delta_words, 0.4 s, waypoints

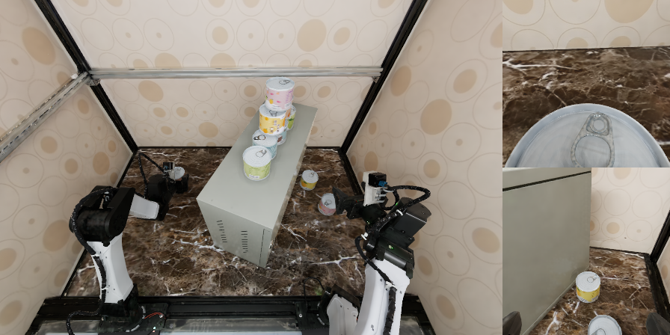R 309 521 354, -18 23 96, 98 1 19, 97. L -333 743 572, 6 34 94, 100 -1 -6, 74. Camera 799, 0 77 64, 100 0 0

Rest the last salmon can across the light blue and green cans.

R right 13 down 62 away 10 ccw 3 open 1 L right 70 up 149 near 22 tipaway 3 cw 9 close 16
